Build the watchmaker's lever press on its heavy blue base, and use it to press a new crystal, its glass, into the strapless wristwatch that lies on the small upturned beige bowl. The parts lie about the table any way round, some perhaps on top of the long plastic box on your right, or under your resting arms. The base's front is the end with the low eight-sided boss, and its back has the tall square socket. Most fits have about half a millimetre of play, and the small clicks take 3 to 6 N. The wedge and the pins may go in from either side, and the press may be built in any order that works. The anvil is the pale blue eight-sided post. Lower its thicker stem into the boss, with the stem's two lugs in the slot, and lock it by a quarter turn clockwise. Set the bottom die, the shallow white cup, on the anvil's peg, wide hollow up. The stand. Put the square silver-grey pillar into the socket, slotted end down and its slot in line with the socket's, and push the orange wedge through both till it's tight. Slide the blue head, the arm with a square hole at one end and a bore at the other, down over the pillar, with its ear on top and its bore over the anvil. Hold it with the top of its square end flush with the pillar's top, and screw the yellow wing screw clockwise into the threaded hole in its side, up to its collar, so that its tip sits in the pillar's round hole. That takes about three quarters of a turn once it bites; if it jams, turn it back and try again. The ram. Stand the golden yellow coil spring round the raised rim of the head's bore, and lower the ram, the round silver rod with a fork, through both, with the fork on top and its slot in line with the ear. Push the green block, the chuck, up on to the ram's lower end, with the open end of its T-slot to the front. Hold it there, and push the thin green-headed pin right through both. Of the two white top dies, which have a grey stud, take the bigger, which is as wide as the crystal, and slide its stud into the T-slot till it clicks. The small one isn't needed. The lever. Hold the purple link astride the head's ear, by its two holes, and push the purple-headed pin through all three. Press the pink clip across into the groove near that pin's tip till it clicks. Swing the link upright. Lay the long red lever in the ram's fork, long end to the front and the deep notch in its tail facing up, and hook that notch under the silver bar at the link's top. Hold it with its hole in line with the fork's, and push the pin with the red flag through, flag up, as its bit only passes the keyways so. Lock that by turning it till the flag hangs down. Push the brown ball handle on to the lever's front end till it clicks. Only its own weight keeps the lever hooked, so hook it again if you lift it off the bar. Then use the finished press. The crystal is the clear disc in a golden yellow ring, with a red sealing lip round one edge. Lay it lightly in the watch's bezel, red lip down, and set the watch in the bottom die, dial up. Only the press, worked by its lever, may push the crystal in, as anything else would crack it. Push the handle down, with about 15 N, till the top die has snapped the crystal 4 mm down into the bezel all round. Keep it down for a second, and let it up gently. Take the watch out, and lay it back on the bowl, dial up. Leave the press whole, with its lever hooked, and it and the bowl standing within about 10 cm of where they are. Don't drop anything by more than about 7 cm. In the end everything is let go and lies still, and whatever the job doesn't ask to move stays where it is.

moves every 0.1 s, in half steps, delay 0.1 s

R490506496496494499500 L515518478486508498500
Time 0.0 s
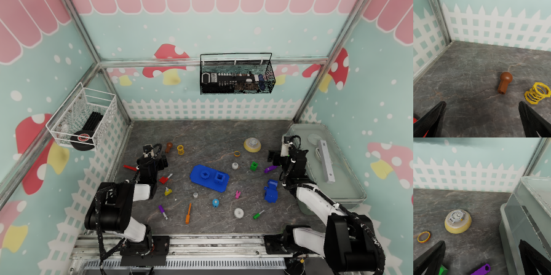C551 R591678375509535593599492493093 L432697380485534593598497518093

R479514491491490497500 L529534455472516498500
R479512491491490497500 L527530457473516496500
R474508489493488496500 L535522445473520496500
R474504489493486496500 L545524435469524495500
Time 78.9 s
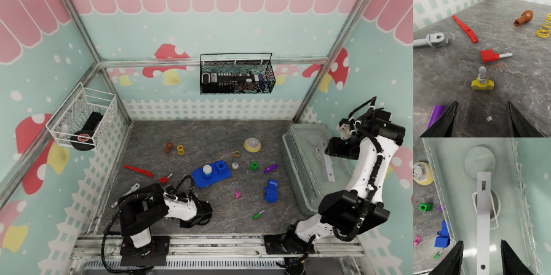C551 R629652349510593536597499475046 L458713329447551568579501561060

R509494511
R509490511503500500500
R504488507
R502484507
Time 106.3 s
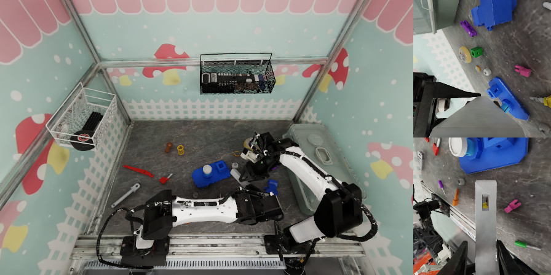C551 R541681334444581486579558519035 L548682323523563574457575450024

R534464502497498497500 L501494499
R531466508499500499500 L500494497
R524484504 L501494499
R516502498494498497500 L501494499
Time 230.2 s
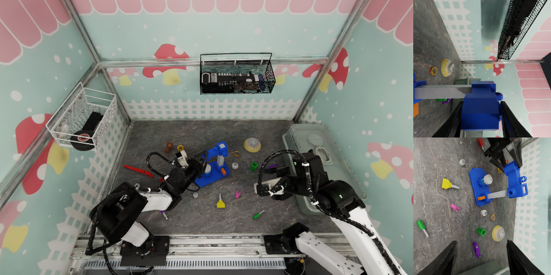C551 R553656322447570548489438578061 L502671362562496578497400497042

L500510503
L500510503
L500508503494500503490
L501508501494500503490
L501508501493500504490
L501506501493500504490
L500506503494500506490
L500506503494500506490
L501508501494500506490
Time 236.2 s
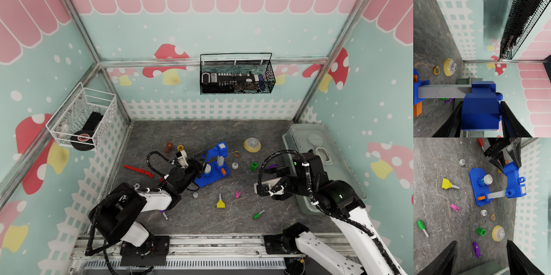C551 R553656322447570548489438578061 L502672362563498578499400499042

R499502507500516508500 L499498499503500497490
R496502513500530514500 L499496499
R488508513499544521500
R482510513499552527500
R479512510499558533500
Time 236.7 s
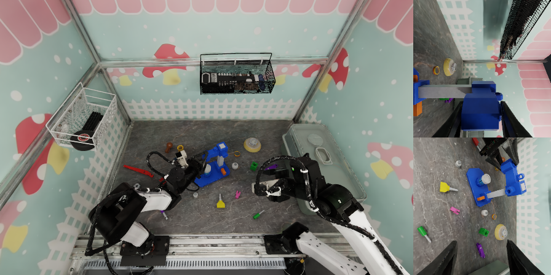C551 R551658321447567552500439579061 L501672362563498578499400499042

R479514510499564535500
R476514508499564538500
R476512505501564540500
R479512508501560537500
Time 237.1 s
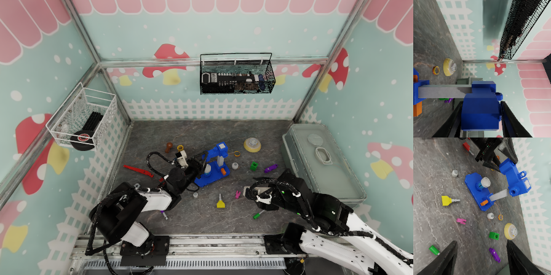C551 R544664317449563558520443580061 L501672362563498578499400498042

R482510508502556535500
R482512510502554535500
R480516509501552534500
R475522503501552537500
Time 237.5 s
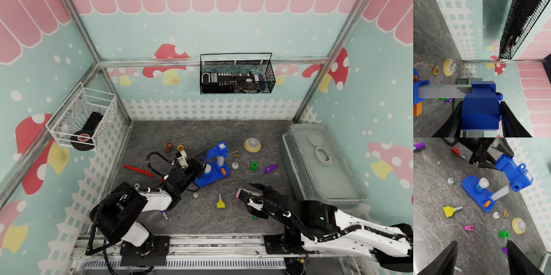C551 R539669314453559566541449575061 L501672362563498578498400498042

R470524499501554540500
R467532494500556544500
R467538494500556544500
R467544494500556547500
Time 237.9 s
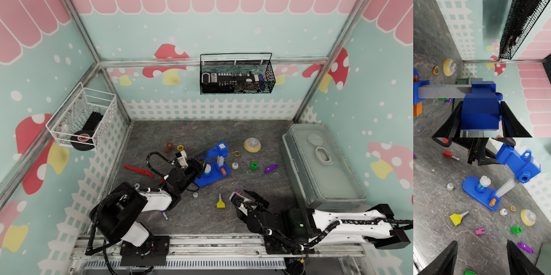C551 R533676311460557572560457567061 L501672362563498578498400498042

R467548494500556547500
R469552492501554545500
R469552492501554545500
R470554494502552544500
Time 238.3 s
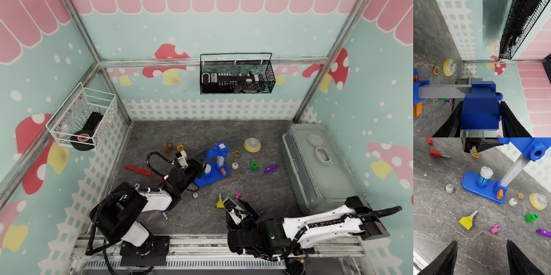C551 R527688307471555578578467553061 L501672362563497578498400498042

R467552497502550544500
R465544499504548545500
R465540502505546544500
R476520505508534535500
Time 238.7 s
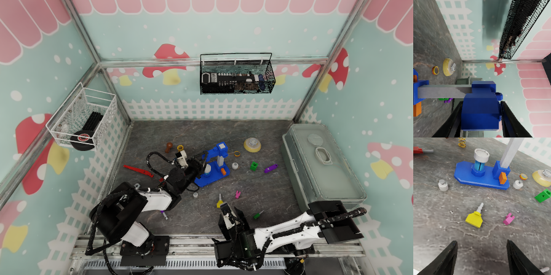C551 R522701306483555582592479533061 L501671362563497578498400498042

R482518508508530530500
R486514512509526525500
R486514512510522518500
R490514513510520515500
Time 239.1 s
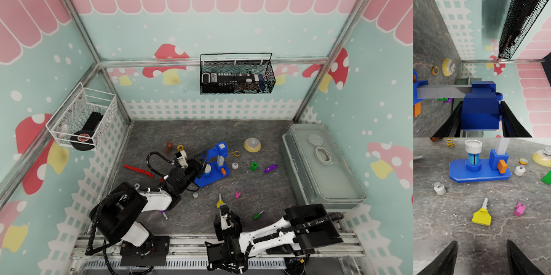C551 R519707306488554583597491520061 L501671362563497578498400497042

R493508516510518512500
R493504519510516510500
R496500521510514507500
R499500521510514507500
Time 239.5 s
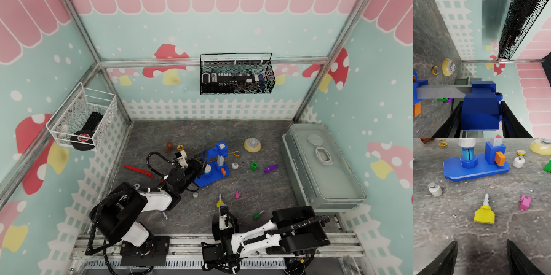C551 R517711306492554584599497512061 L501671362563497578498400497042

R500500520510512504500
R502500521509512503500
R502500524510512501500
R503496520508510500500
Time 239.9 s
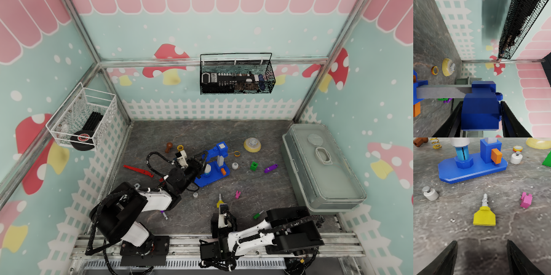C551 R517713308495554584600501505061 L501671362563497578498400497042

R503494514510506498500
R504492510510502496500
R506492508510500496500
R506492508510500493500
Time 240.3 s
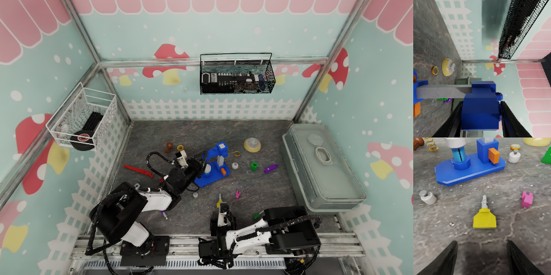C551 R516714309497554584600504501061 L501671362563497578498400497042

R506492508510500493500
R506492508508500494500
R506490508508500494500
R504492507506500497500
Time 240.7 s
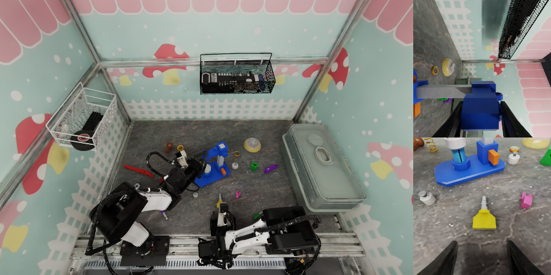C551 R517713310498552585600503501061 L501671362563497578498400497042

R503494506
hold
hold
hold
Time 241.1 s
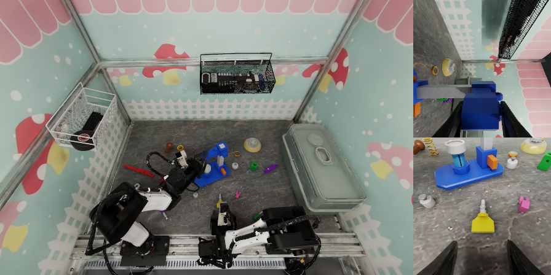C551 R517712311498550586600502501061 L501671362563497578498400497042

hold
R493510513500498500500
R488516524499496501500
R486518526
R492520523
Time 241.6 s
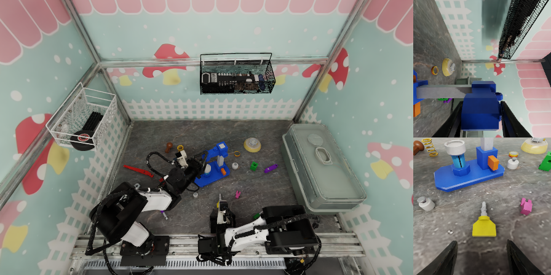C551 R516713313499551586600502500061 L501671362563497578498400497042

R493518519
R496520518
R496516513
R496514510
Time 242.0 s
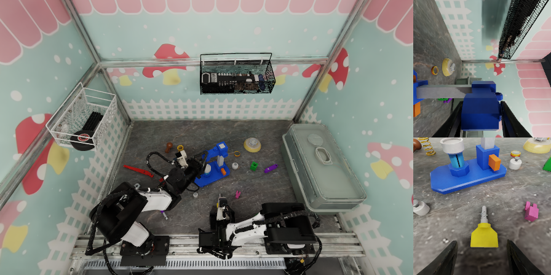C551 R516715317498551586600502501061 L501671362563497578498400497042

R500514508500498500500
R506516511
R509518511
R507516510499500499500
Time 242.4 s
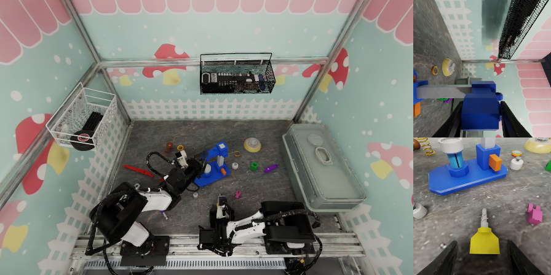C551 R516716319498550586600502501061 L501671362563497578498400497042

R504512504
R499508501
R499508499
R499508499
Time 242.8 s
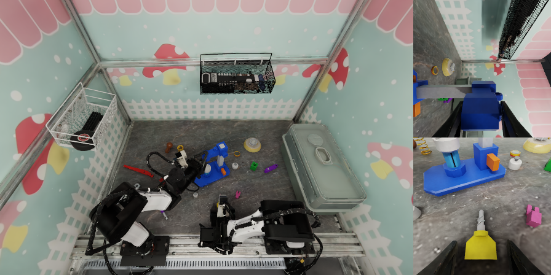C551 R517717320499550586600501500061 L501671362563497578498400497042

R499508499
R499508499
R500508497
R501506499
R501504499
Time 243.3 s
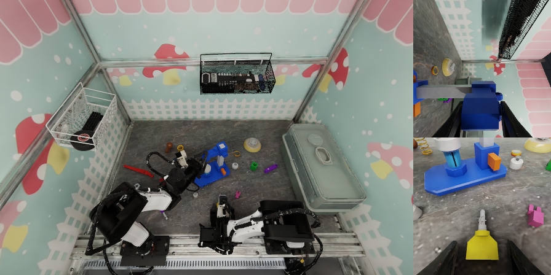C551 R517717320499550586600501501061 L501671362563497578498400497042

hold
hold
R500502497500500500463
R501502499500500500463
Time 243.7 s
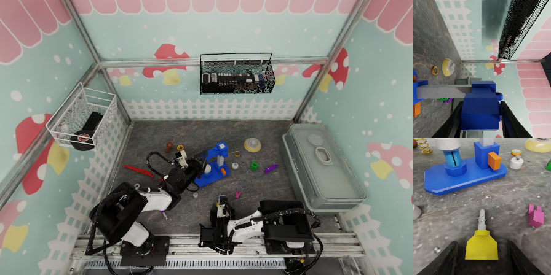C551 R517718320499550586600501501054 L501671362563497578498400497042

R501502499500500500479
R501502499499500499488
R501502499499500499488
R501502499499500499488
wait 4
R506484497498500496490
R511468497498498490490
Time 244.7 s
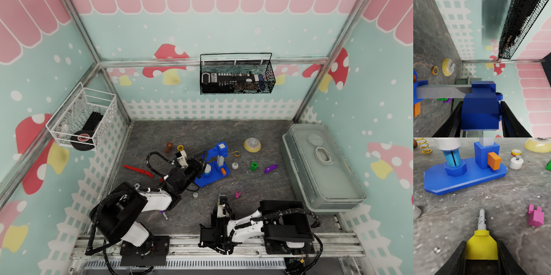C551 R517718320499550586600501501037 L501671362563497578498400497042

R508444500494494489490
R499422501488490492490
R493396521480480498490
R498386540473470499490
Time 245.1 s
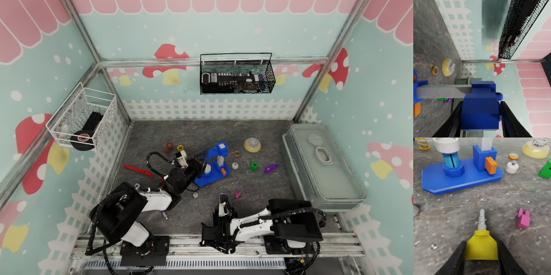C551 R519712320500554584600494504037 L501671362563497578498400497042

R517378552479458502490
R529382547486448503490
R536390535501442501490
R529388528514440505490
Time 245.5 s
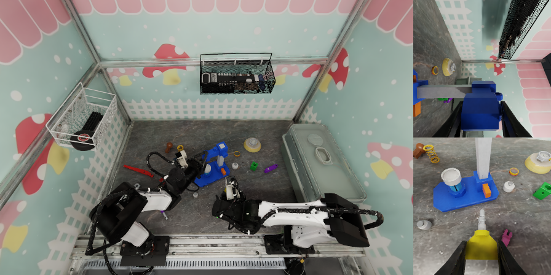C551 R526694328488563577599499517037 L501671362563497578498400498042

R519388526527446506490
R513384529534452511490
R494406538530466512490
R481428543524476512490
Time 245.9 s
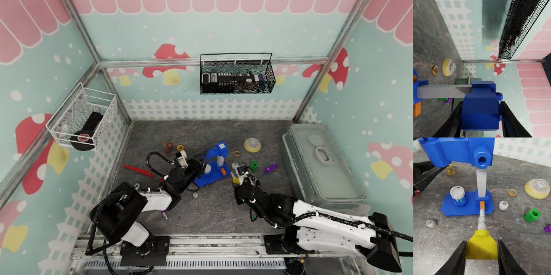C551 R534679333470557577593499537037 L501671362563497578498400498042

R471446539519484512490
R467454535514488514490
R468450533515492517490
R468450533513496518490
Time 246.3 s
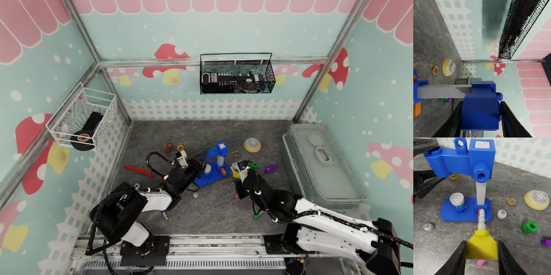C551 R534678337467555577591496542037 L501671362563497578498400498042

R471444528515498519490
R471438528515498519490
R474436530516500521490
R474436533515500519490
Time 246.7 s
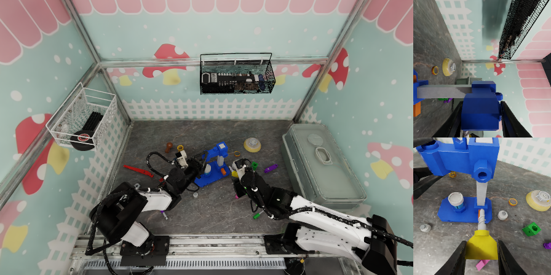C551 R533680339467556576590495543037 L501671362563497578498400498042

R474440533515500519490
R477440527515500519490
R476438522516498521490
R478438518516498521490
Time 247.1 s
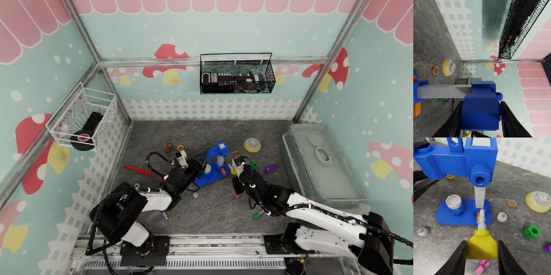C551 R532680342469557576591494542037 L501671362563497578498400498042

R479438516516498521490
R481440517515498519490
R481440517515498519490
R483444515513500518490
